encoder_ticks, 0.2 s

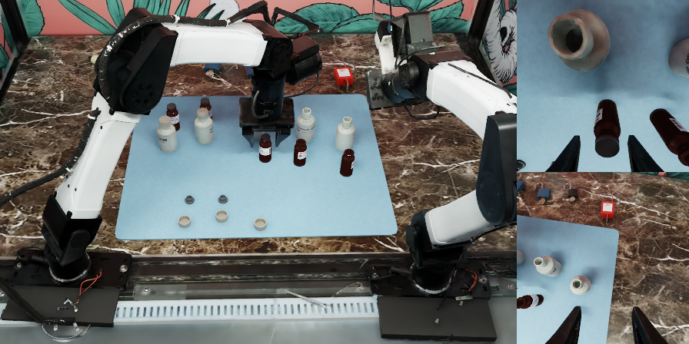R joints 13 60 45 -29 3 0, 307 -238 168, 69 12 -71, 19 -98 2, 47. L joints -51 123 101 -65 -8 -55, 280 -18 63, 12 4 -99, 6 -100 -3, 45. Camera -576 -33 862, 69 2 -72, 3 -100 0
2192,2733,2556,1714,2082,2049,47,1471,3448,3198,1311,1962,1419,45

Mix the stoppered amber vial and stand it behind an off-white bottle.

2178,2738,2579,1651,2039,2023,46,1471,3435,3186,1336,1953,1430,44
